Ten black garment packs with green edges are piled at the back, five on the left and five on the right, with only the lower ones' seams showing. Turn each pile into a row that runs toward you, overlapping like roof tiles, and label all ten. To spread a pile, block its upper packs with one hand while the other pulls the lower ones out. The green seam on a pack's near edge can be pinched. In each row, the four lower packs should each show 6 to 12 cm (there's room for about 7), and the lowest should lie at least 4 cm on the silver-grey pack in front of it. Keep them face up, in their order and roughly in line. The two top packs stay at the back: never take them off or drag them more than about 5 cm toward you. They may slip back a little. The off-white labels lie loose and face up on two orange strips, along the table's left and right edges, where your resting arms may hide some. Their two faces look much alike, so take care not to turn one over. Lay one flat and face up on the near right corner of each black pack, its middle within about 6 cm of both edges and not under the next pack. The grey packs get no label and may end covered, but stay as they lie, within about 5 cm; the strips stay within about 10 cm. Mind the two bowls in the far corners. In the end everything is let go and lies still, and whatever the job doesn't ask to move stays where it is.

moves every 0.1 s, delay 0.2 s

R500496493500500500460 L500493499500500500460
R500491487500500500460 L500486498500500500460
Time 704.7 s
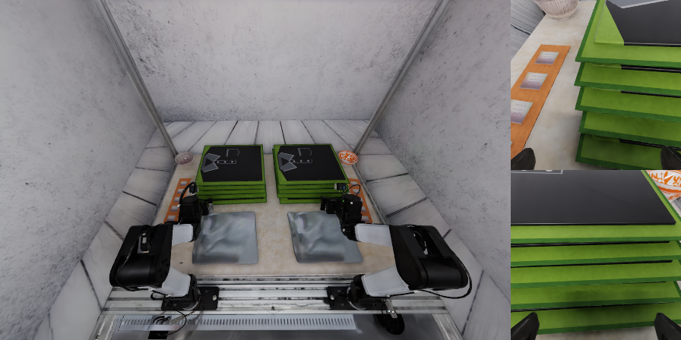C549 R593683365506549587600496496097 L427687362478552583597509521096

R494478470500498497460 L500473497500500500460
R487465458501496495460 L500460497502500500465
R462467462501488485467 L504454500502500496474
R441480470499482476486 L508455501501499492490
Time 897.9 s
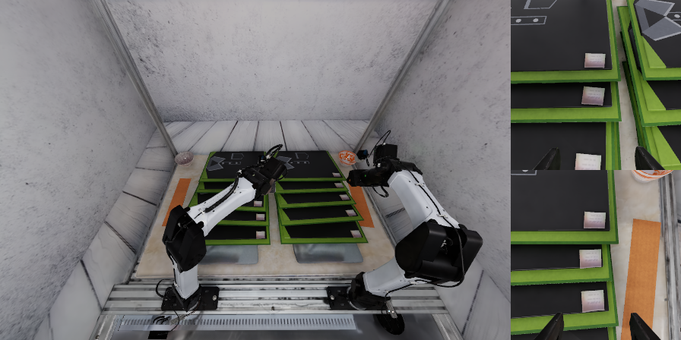C549 R609653368501586551600498500056 L506655364499577564600501501056

hold
hold
hold
hold
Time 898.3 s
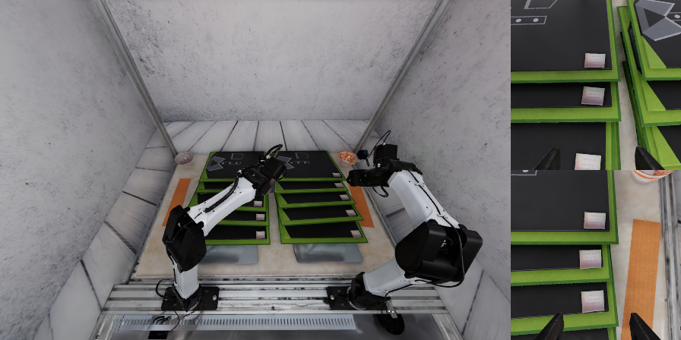C549 R609653368501586551600498500056 L506655364499577564600501501056

hold
hold
hold
hold
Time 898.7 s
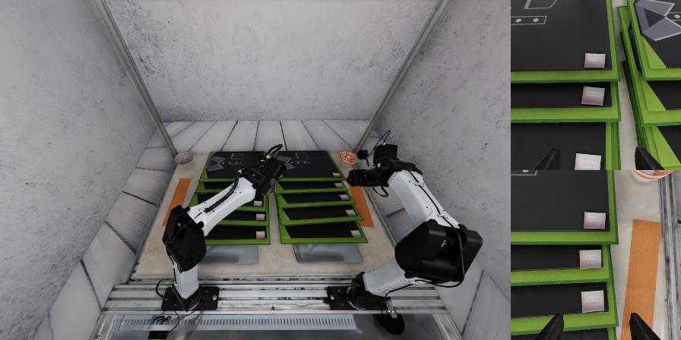C549 R609653368501586551600498500056 L506655364499577564600501501056

hold
hold
hold
hold
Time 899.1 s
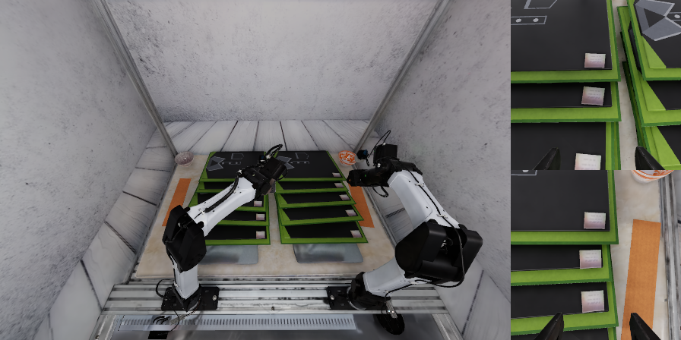C549 R609653368501586551600498500056 L506655364499577564600501501056

done
